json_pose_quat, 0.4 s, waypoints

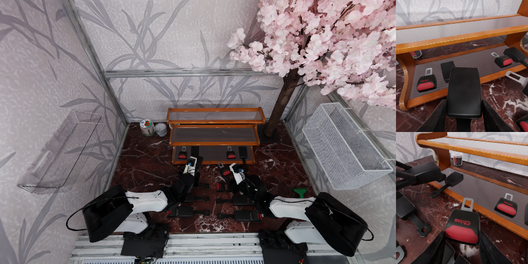R 260 -72 98, 71 59 -38, 64 -77 -1, 47. L 279 103 123, 90 -25 -35, -27 -96 -1, 46. Camera -125 51 905, 63 5 -77, 6 -100 -1
{"right": {"position": [0.260, -0.072, 0.098], "rotation": [0.193, -0.782, -0.280, -0.523], "gripper": 0.047}, "left": {"position": [0.279, 0.103, 0.123], "rotation": [0.073, 0.813, -0.117, 0.566], "gripper": 0.046}}

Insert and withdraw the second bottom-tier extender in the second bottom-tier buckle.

{"right": {"position": [0.314, -0.060, 0.111], "rotation": [0.030, -0.800, -0.048, -0.598], "gripper": 0.002}, "left": {"position": [0.305, 0.110, 0.128], "rotation": [-0.021, 0.808, 0.027, 0.589], "gripper": 0.000}}
